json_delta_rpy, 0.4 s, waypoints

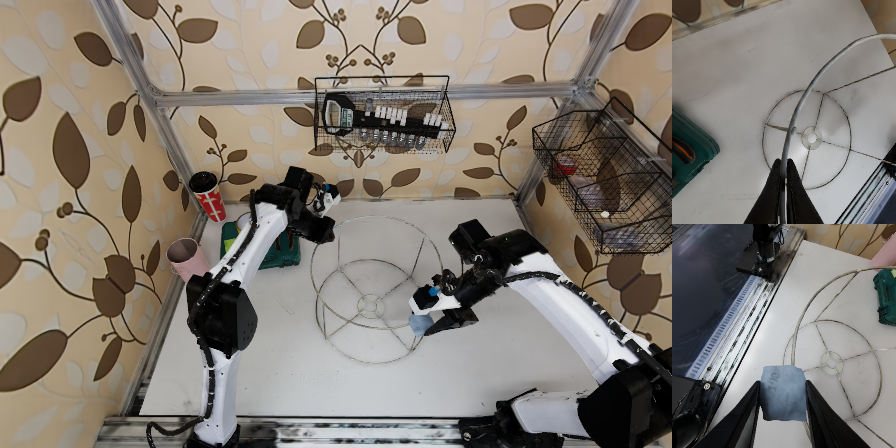R 182 -137 221, -14 67 -73, 97 26 5, 43. L 447 39 196, 20 -49 -85, -65 -71 26, 4. Camera -107 42 879, 66 -3 -75, -9 -100 -4

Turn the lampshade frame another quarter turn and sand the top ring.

{"right": {"position": {"x": 8.7, "y": 24.0, "z": -1.1}, "rotation": {"roll": -0.8, "pitch": 0.3, "yaw": -7.7}, "grip": 0.00}, "left": {"position": {"x": -1.6, "y": -0.2, "z": -0.2}, "rotation": {"roll": -0.1, "pitch": -0.1, "yaw": -0.7}, "grip": 0.00}}
